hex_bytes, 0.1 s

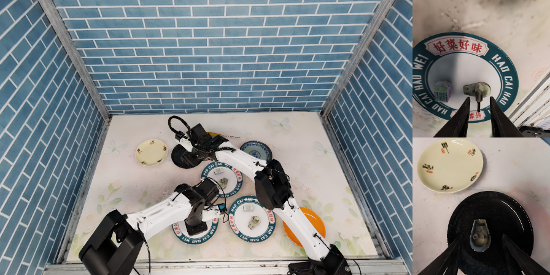R -92 860 568, -49 80 34, 57 0 82, 63. L -51 858 262, 2 100 1, 33 0 -94, 32. Camera 899, -1 79 62, 100 1 0

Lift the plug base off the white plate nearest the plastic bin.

7F27FE8058008008005357EE80A8137FA7F77FEA74
